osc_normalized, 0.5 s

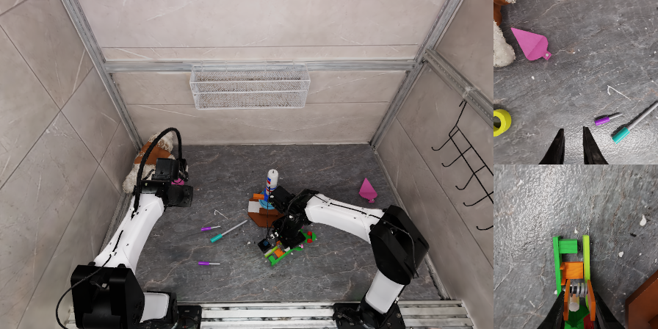R 212 -56 65, -12 20 -97, 84 55 1, 26. L 338 281 176, 49 -4 -87, -11 -99 -2, 18. Camera -122 67 897, 64 -1 -77, -1 -100 0

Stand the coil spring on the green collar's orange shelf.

[-0.001, -0.003, -0.003, 0.002, 0.006, -0.008, 0.57, 0.000, 0.000, 0.000, 0.000, 0.000, 0.000, 0.61]
